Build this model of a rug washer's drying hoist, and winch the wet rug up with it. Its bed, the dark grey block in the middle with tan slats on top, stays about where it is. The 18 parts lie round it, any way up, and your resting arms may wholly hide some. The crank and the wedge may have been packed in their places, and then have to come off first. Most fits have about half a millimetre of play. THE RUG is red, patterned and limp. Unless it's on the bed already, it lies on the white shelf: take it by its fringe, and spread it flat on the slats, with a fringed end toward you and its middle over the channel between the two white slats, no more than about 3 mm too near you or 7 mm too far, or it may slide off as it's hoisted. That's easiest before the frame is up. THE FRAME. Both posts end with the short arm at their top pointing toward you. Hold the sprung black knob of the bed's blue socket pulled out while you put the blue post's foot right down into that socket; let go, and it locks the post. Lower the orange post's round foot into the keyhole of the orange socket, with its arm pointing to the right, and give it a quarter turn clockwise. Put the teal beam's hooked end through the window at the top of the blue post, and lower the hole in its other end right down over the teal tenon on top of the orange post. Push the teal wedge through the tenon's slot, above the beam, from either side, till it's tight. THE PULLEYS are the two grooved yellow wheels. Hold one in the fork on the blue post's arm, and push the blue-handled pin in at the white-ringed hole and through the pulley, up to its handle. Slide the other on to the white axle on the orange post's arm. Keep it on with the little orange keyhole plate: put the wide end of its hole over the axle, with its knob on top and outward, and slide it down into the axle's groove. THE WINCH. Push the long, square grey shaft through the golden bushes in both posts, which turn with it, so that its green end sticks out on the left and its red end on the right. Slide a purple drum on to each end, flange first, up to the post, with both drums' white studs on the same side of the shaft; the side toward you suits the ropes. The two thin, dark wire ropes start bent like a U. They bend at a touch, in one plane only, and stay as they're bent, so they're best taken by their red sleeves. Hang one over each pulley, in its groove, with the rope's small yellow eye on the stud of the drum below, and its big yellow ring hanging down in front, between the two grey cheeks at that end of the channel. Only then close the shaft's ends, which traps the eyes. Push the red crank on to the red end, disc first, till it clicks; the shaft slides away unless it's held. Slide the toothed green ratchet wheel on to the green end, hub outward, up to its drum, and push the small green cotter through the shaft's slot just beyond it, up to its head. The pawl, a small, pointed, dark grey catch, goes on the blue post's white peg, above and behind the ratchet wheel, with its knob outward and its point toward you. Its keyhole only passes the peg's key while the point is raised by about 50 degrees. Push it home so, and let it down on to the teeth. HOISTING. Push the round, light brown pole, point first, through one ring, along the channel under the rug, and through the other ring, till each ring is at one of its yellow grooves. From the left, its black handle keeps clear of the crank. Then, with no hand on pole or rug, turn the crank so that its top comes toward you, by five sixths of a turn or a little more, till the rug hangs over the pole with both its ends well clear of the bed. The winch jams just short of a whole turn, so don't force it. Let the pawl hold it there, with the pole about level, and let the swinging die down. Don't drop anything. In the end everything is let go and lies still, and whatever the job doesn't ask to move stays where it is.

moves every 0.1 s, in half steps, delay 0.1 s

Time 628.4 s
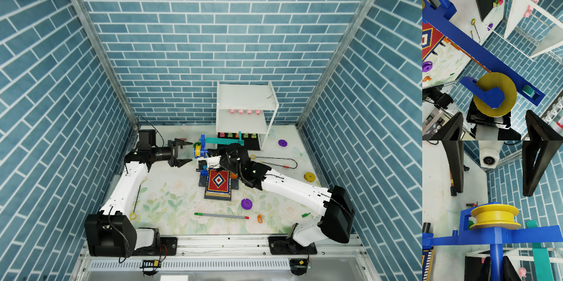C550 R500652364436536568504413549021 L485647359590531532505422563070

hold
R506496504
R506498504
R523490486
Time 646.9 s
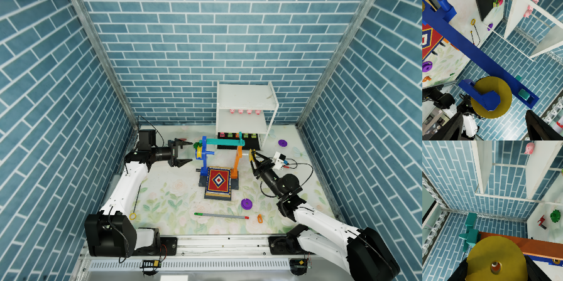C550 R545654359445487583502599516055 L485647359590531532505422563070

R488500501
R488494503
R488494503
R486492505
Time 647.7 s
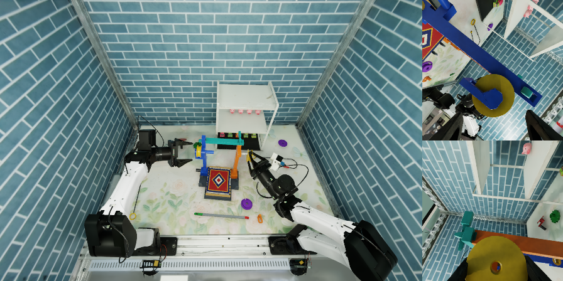C550 R543656359448488585502599515055 L485647359590531532505422563070

R470490498504492498490
R500500500500500500490
R500500500500500500490
hold
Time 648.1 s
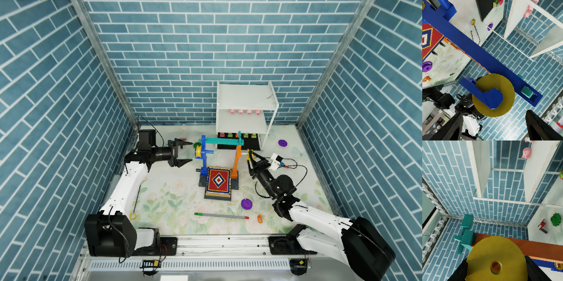C550 R543656360451487586501599516055 L485647359590531532505422563070

R496500498
R496500498
R496500498
R502498496
R506498494500494498490
R505492490502488496490
R503490486500482494490
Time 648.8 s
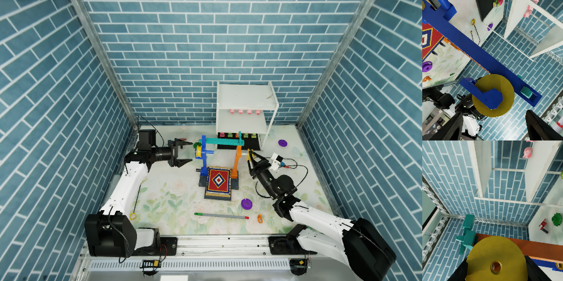C550 R543654360450486585501599517055 L485647359590531532505422563070

R499500490498486494490
R496508494496490494490
R494512498496494494490
R498512502496496496490
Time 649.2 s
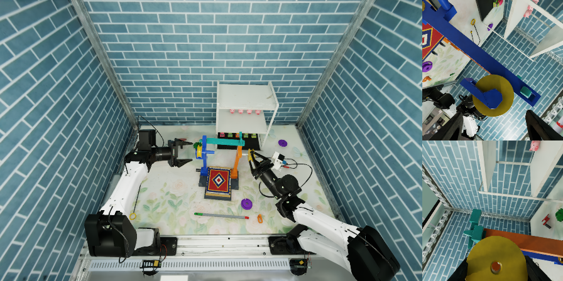C550 R543652358445485582500598518055 L485647359590531532505422563070

R502508504
R502508504
R502506504
R500504502
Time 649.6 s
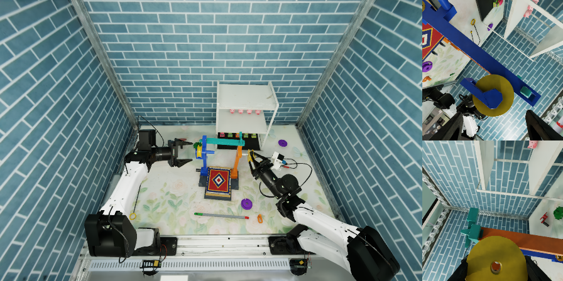C550 R543653358443487581501599517055 L485647359590531532505422563070

hold
hold
hold
hold
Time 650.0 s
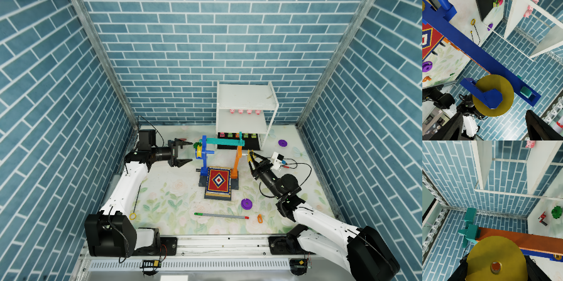C550 R543654358443488581502599516055 L485647359590531532505422563070

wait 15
R502496502
R504494506
R504496504
hold
R496504498
R496504498
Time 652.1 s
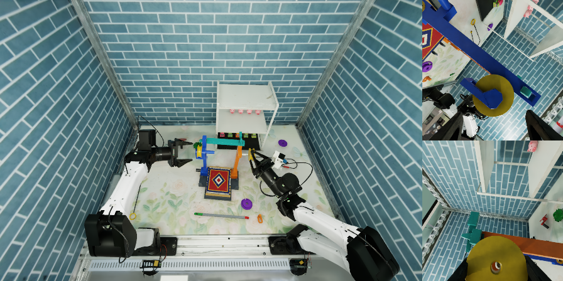C550 R544653359444487582501599517055 L485647359590531532505422563070

R496504498
R498504498
R498504498
hold
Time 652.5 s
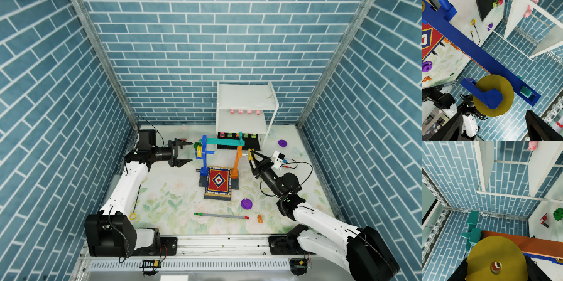C550 R544653359444487581501599517055 L485647359590531532505422563070

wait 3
R500504500
R498504500
R498504500
hold
hold
